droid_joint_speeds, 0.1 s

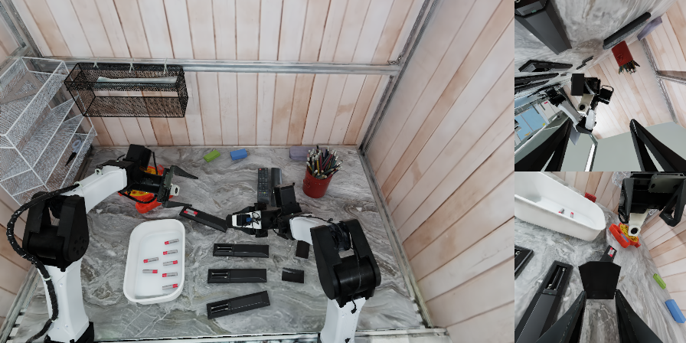R joints 17 109 57 5 -54 -72, 367 -51 86, 15 89 -42, 88 7 47, 40. L joints -7 122 92 -40 74 -82, 425 93 159, -1 -97 -26, 87 -14 47, 81. Camera -86 -97 879, 64 -1 -77, 2 -100 3

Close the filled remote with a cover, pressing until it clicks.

[0.13, 0.57, 0.23, 1.35, -0.19, 1.00, 0.64, 0.00, 0.00, 0.00, 0.00, 0.00, 0.00, 0.13]
